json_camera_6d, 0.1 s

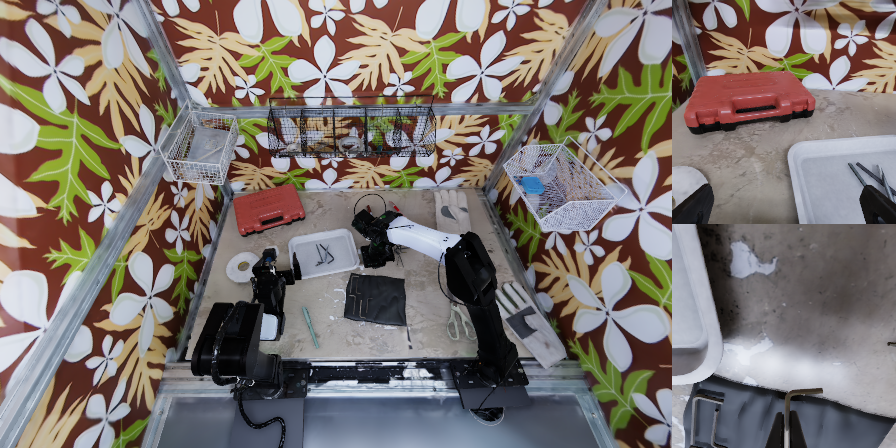R 133 144 948, 0 58 81, 99 -11 8, 2. L -183 109 888, -6 -67 74, 100 -8 0, 94. Camera 892, -2 -61 -79
{"right": {"position": [0.133, 0.144, 0.948], "rotation": [-0.136, -0.805, 0.578, 0.991, -0.108, 0.082], "gripper": 0.002}, "left": {"position": [-0.183, 0.109, 0.888], "rotation": [-0.056, -0.738, -0.672, 0.997, -0.079, 0.004], "gripper": 0.094}}

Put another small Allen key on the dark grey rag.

{"right": {"position": [0.105, 0.168, 0.916], "rotation": [0.102, -0.805, 0.585, 0.995, 0.095, -0.043], "gripper": 0.000}, "left": {"position": [-0.183, 0.109, 0.888], "rotation": [-0.055, -0.738, -0.673, 0.997, -0.079, 0.004], "gripper": 0.094}}
